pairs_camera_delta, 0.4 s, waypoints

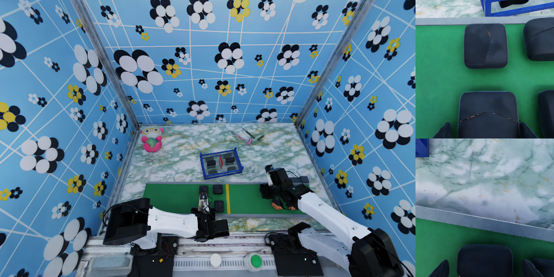R 303 253 858, -6 19 98, 99 -14 8, 66. L -21 336 807, -1 -9 100, 100 1 1, 63. Camera 893, -1 -63 -77

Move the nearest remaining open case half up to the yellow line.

R: position x=-2 y=+4 z=+12 rotation rx=+0.6 ry=-0.3 rz=+0.3 grip=-1 | L: position x=+3 y=-23 z=-27 rotation rx=+0.1 ry=+1.0 rz=-0.8 grip=-1
